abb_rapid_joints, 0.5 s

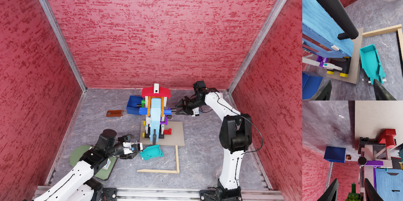R joints 9 120 102 -56 -44 107, 433 -115 153, 9 71 -70, -100 4 -8, 41. L joints -26 48 24 -11 30 52, 208 110 155, 42 -76 -50, -86 -16 -49, 67. Camera -122 37 898, 65 1 -76, 2 -100 1
T_ROB_R: MoveAbsJ [9.2,119.5,101.9,-55.7,-43.7,106.8], vmax, fine, tool0;
T_ROB_R: g_MoveTo 41.4;
T_ROB_L: MoveAbsJ [-26.5,48.0,24.0,-10.6,29.7,52.3], vmax, fine, tool0;
T_ROB_L: g_MoveTo 67.2;

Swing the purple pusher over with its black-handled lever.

T_ROB_R: MoveAbsJ [9.7,123.6,105.4,-63.5,-45.7,106.4], vmax, fine, tool0;
T_ROB_R: g_MoveTo 41.9;
T_ROB_L: MoveAbsJ [-19.8,58.4,19.3,-10.6,38.6,46.0], vmax, fine, tool0;
